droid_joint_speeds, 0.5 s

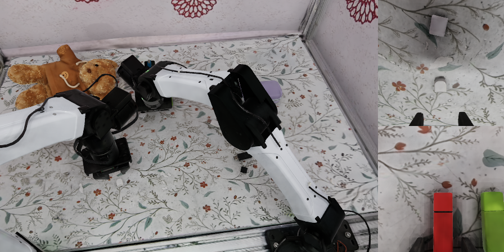R joints 41 143 117 -41 19 38, 455 34 14, 49 0 -87, 1 -100 0, 36. L joints -38 92 59 -59 1 -51, 206 142 66, -1 0 -100, 22 -98 0, 37. Camera -117 -1 691, 57 -7 -82, -12 -99 0

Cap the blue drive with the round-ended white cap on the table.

[0.00, -0.18, -0.04, -0.15, -0.02, -0.02, 0.60, 0.00, 0.00, 0.00, 0.00, 0.00, 0.00, 0.60]
